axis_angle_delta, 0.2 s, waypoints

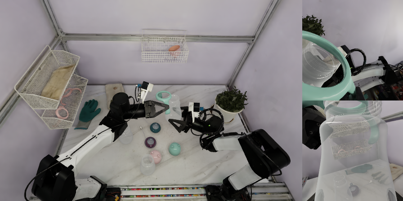R 295 -46 246, 33 92 19, 94 -31 -14, 79. L 256 3 356, 13 -99 3, -59 -6 80, 7. Camera -143 82 870, 65 -3 -76, -2 -100 2

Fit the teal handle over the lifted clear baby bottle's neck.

right position: 0.0 0.0 0.0; gripper: 3.8
left position: 0.4 -2.6 1.0; rotation: -0.09 -0.98 0.18 3.2; gripper: 0.0
